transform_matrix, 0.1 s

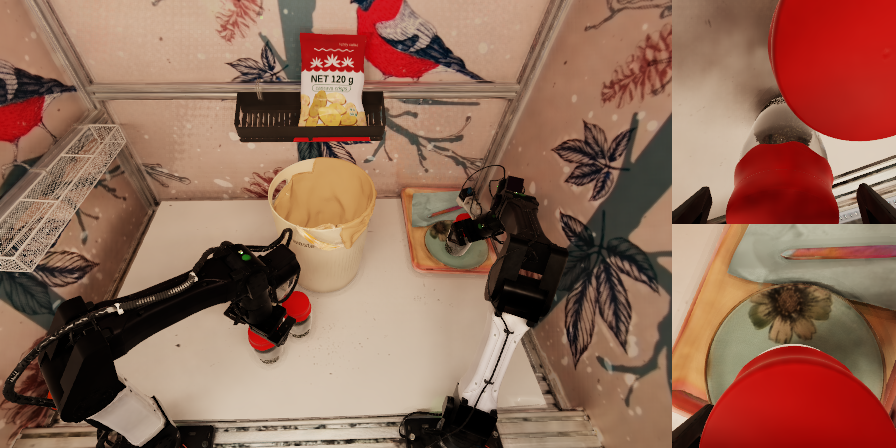R 489 -448 102, 44 18 -88, 33 -94 -3, 93. L 197 103 130, -1 1 -100, -50 -86 -1, 94. Camera -127 -40 841, 67 -3 -74, -3 -100 1
right matrix: 0.838 0.328 0.437 0.489 0.275 -0.944 0.180 -0.448 0.472 -0.030 -0.881 0.102; gripper: 0.093
left matrix: 0.864 -0.503 -0.008 0.197 -0.503 -0.864 0.012 0.103 -0.013 -0.006 -1.000 0.130; gripper: 0.094

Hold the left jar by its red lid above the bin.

right matrix: 0.819 0.329 0.470 0.480 0.286 -0.944 0.163 -0.455 0.498 0.001 -0.867 0.141; gripper: 0.094
left matrix: 0.866 -0.499 -0.011 0.194 -0.499 -0.866 0.016 0.105 -0.018 -0.009 -1.000 0.126
